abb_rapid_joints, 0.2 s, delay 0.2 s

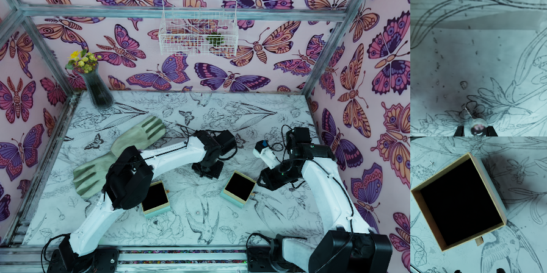R joints -5 70 53 -66 -22 -32, 216 -260 136, 14 36 -92, 50 -83 -25, 27. L joints -53 139 116 -62 -3 -31, 297 -83 19, 9 -3 -100, -39 -92 -1, 18. Camera -93 -48 851, 56 -3 -83, -1 -100 3
T_ROB_R: MoveAbsJ [-4.6,70.5,53.4,-65.8,-21.7,-32.2], vmax, fine, tool0;
T_ROB_R: g_MoveTo 26.5;
T_ROB_L: MoveAbsJ [-53.4,139.0,115.7,-61.9,-3.0,-30.5], vmax, fine, tool0;
T_ROB_L: g_MoveTo 18.5;

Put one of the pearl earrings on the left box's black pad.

T_ROB_R: MoveAbsJ [-4.6,70.5,54.7,-66.9,-20.4,-31.6], vmax, fine, tool0;
T_ROB_L: MoveAbsJ [-53.4,139.7,115.7,-61.7,-3.0,-30.5], vmax, fine, tool0;
T_ROB_L: g_MoveTo 8.6;
